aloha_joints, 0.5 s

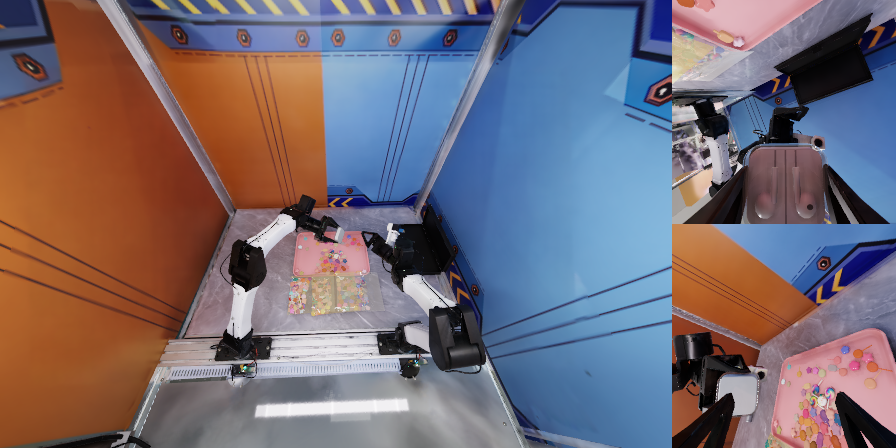R joints 5 70 30 28 -26 50, 367 -195 214, 83 52 -19, 17 -56 -81, 86. L joints -27 127 114 -45 63 -103, 383 -62 215, -19 -90 -40, 87 -34 35, 59. Camera -130 -42 892, 65 -2 -76, -3 -100 0
[-0.480, 2.213, 1.987, -0.778, 1.104, -1.797, 0.65, 0.089, 1.227, 0.531, 0.486, -0.460, 0.878, 0.95]

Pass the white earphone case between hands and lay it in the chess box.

[-0.480, 2.213, 1.988, -0.779, 1.104, -1.794, 0.57, 0.362, 1.271, 0.372, 0.911, -0.176, 1.099, 0.95]
